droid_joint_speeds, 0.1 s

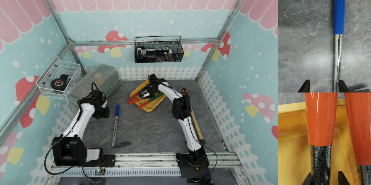R joints 24 144 130 -57 -27 -96, 480 -3 69, 9 53 -84, 81 46 37, 31. L joints -2 77 64 -66 5 -2, 257 281 139, 16 -11 -98, 1 -99 11, 39. Camera -122 42 882, 62 0 -78, -1 -100 0

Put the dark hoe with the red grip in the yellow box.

[-0.06, -0.20, 0.02, -0.28, -0.01, -0.06, 0.67, 0.00, 0.00, 0.00, 0.00, 0.00, 0.00, 0.58]
